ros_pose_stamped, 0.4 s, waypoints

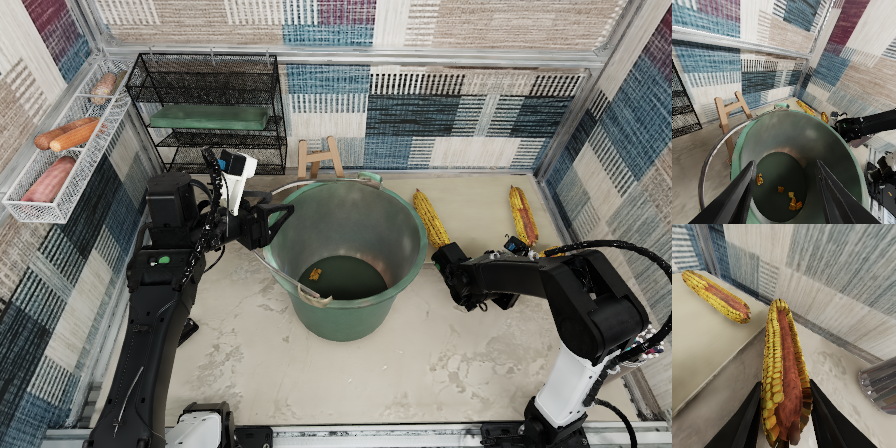R 323 -337 75, 37 -85 -39, -84 -48 26, 47. L 315 183 353, 63 -74 -24, -70 -67 26, 59. Camera -147 94 885, 62 -2 -79, -2 -100 1
right_pose: {position: {x: 0.3229, y: -0.3368, z: 0.0751}, orientation: {x: 0.754, y: -0.355, z: 0.415, w: 0.366}}
right_gripper: {position: 0.0474}
left_pose: {position: {x: 0.3148, y: 0.1833, z: 0.3532}, orientation: {x: 0.752, y: -0.233, z: 0.520, w: 0.333}}
left_gripper: {position: 0.0589}

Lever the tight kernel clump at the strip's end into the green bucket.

right_pose: {position: {x: 0.3295, y: -0.3414, z: 0.0991}, orientation: {x: 0.743, y: -0.344, z: 0.436, w: 0.374}}
right_gripper: {position: 0.0030}
left_pose: {position: {x: 0.3148, y: 0.1833, z: 0.3532}, orientation: {x: 0.751, y: -0.233, z: 0.520, w: 0.334}}
